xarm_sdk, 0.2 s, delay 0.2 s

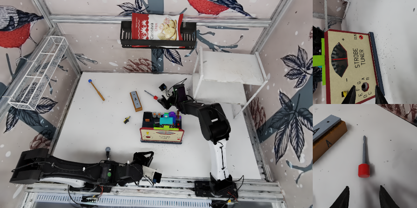R 503 -27 42, 50 65 -57, 79 -62 -1, 43. L 118 15 124, 64 -59 -48, -50 15 -85, 26. Camera -108 -19 932, 54 2 -84, 4 -100 0
right.set_servo_cartesian([503.1, -26.9, 41.5, -179.5, -55.3, 51.5])
right.set_gripper_position(386)
left.set_servo_cartesian([117.6, 14.7, 124.4, -119.5, -11.8, -126.0])
left.set_gripper_position(237)

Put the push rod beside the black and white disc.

right.set_servo_cartesian([523.6, 0.0, 18.2, -180.2, -55.1, 51.9])
right.set_gripper_position(390)
left.set_servo_cartesian([117.5, 14.6, 124.5, -119.5, -11.8, -126.0])
left.set_gripper_position(232)
